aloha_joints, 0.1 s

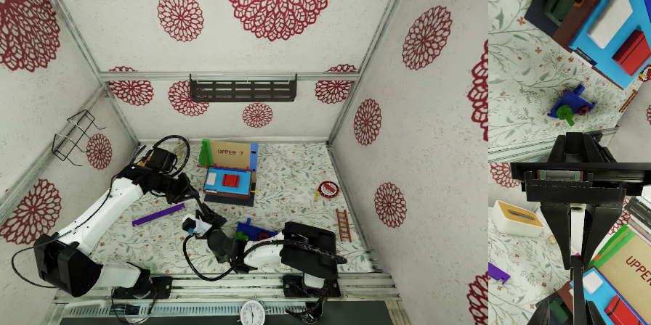R joints 77 100 41 54 47 -33, 213 89 201, 86 51 -2, 42 -69 59, 27. L joints -21 80 73 -59 26 -56, 272 124 214, 21 -54 -82, 41 -71 57, 13. Camera -130 -64 879, 64 0 -77, -1 -100 0
[-0.359, 1.399, 1.282, -1.025, 0.459, -0.974, 0.14, 1.341, 1.737, 0.720, 0.934, 0.819, -0.582, 0.29]

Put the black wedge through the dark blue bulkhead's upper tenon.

[-0.359, 1.399, 1.282, -1.025, 0.459, -0.974, 0.00, 1.370, 1.677, 0.681, 0.919, 0.862, -0.572, 0.30]
